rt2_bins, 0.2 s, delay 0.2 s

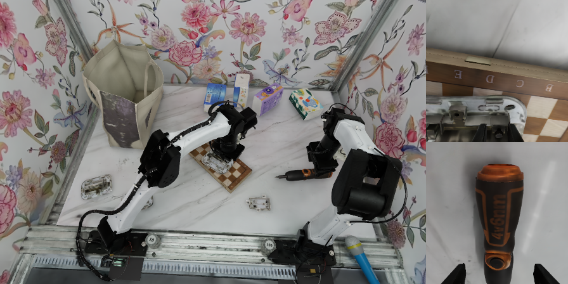R 279 -370 78, -4 -1 -100, -99 -15 4, 62. L 310 -50 59, 0 0 -100, -54 -84 0, 20. Camera -150 -14 859, 55 2 -83, 4 -100 0

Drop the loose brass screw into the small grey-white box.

0 128 128 128 128 128 128 90 127 128 128 128 129 128 245
